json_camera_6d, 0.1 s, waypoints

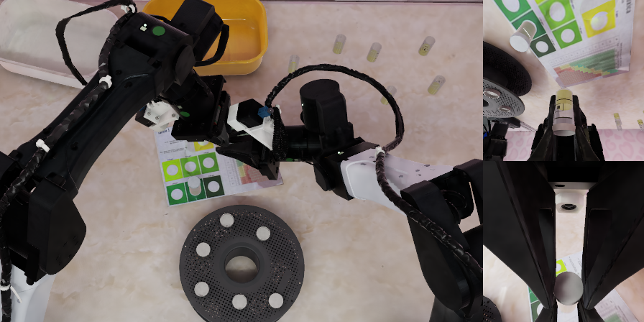R -27 -28 848, -94 -1 34, 15 -90 40, 20. L -29 -42 816, 41 45 79, 19 -89 41, 22. Camera 877, 2 -38 -92
{"right": {"position": [-0.027, -0.028, 0.848], "rotation": [-0.304, -0.427, -0.852, 0.150, -0.904, 0.400], "gripper": 0.020}, "left": {"position": [-0.029, -0.042, 0.816], "rotation": [-0.893, 0.015, 0.450, 0.190, -0.893, 0.407], "gripper": 0.022}}

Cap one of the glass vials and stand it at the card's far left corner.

{"right": {"position": [-0.027, -0.028, 0.848], "rotation": [-0.304, -0.427, -0.852, 0.150, -0.904, 0.400], "gripper": 0.000}, "left": {"position": [-0.032, -0.043, 0.817], "rotation": [-0.894, 0.016, 0.447, 0.187, -0.894, 0.408], "gripper": 0.042}}
